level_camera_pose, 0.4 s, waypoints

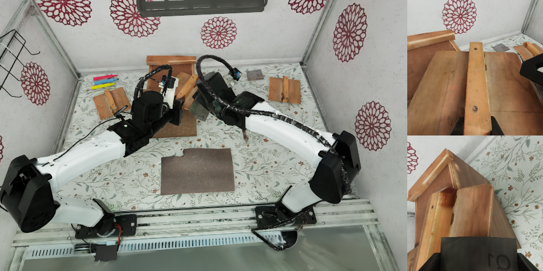R 2 605 532, -24 58 77, 73 64 -26, 63. L -93 611 521, 41 34 84, 90 -1 -44, 19. Camera 861, -2 85 53, 100 2 0
R501651383476558577573564474063 L477653380541534584590499456019

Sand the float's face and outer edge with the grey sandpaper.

R505645390492566574583546468057 L477658378541542581589501454000
